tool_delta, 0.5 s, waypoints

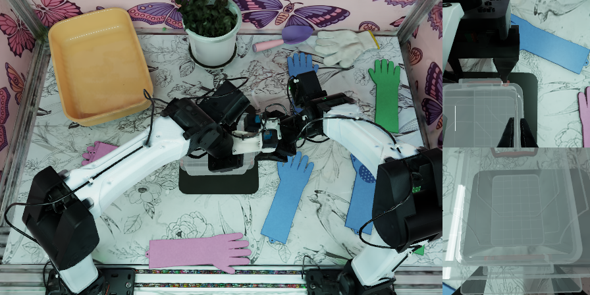R 99 778 326, -65 76 -2, -2 0 100, 69. L 45 724 266, 44 90 1, 3 0 -100, 9. Camera 864, 1 93 38, 100 -1 0

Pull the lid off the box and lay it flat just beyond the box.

R500500500500500500486 L501500502500501501491
